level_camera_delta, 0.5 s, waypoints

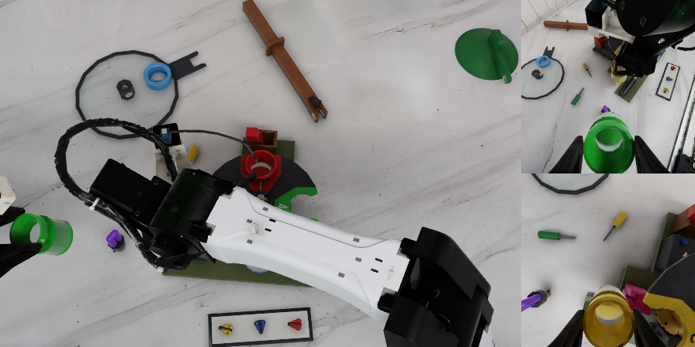R -97 745 277, -8 89 45, 98 -1 21, 44. L -269 631 205, 66 62 42, 54 0 -84, 44. Camera 853, 1 91 41, 100 -1 0

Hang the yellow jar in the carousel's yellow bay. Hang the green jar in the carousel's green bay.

R506482508504500502456 L500500500500500500456
